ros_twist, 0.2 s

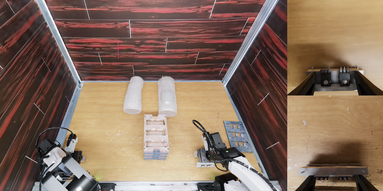R 165 -274 27, 33 1 -94, 6 -100 1, 62. L 156 437 24, 31 -2 -95, -3 -100 1, 61. Camera -111 57 890, 63 0 -78, 0 -100 -1

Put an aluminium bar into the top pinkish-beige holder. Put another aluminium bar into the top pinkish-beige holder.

right_twist: {linear: {x: 0.025, y: 0.002, z: 0.024}, angular: {x: 0.01, y: -0.02, z: -0.03}}
right_gripper: {position: 0.062}
left_twist: {linear: {x: 0.003, y: -0.002, z: 0.004}, angular: {x: 0.00, y: 0.00, z: 0.00}}
left_gripper: {position: 0.062}
